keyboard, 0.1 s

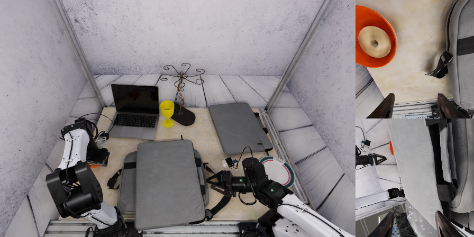R 148 722 279, -87 45 18, 44 89 -11, 53. L -357 738 380, -2 100 0, 98 2 -19, 55. Camera 876, 1 75 66, 100 -1 0

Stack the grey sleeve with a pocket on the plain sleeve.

R> x1 L> a13 w7 e2 z11
